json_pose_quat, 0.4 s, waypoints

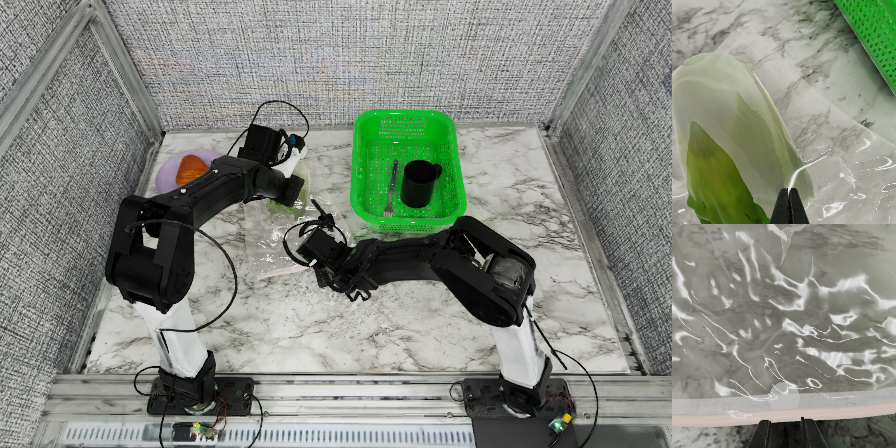R 295 52 14, 56 17 -81, 30 -95 0, 15. L 438 145 109, 49 -31 -82, -50 -87 2, 0. Camera -174 17 863, 56 3 -83, 1 -100 -3
{"right": {"position": [0.295, 0.052, 0.014], "rotation": [0.045, -0.940, -0.143, -0.305], "gripper": 0.015}, "left": {"position": [0.438, 0.145, 0.109], "rotation": [0.089, 0.921, -0.244, 0.290], "gripper": 0.000}}

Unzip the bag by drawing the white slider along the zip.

{"right": {"position": [0.304, 0.025, 0.022], "rotation": [0.040, -0.940, -0.122, -0.316], "gripper": 0.000}, "left": {"position": [0.437, 0.155, 0.103], "rotation": [0.071, 0.928, -0.236, 0.280]}}
